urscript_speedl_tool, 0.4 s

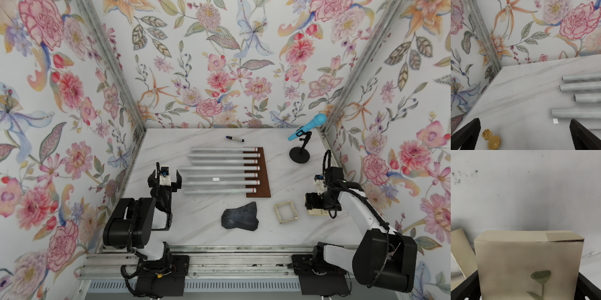R 407 819 353, 4 98 19, 100 -3 -5, 87. L -275 763 490, -17 12 98, 97 21 14, 95. Camera 887, 0 77 63, 100 0 0

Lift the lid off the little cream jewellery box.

speedl(in_tool([-0.018, 0.010, 0.078, -0.01, -0.01, 0.03]), a=5) # right
rq_move(27) # right
speedl(in_tool([0.000, 0.000, 0.000, 0.00, 0.00, 0.00]), a=5) # left
rq_move(0) # left
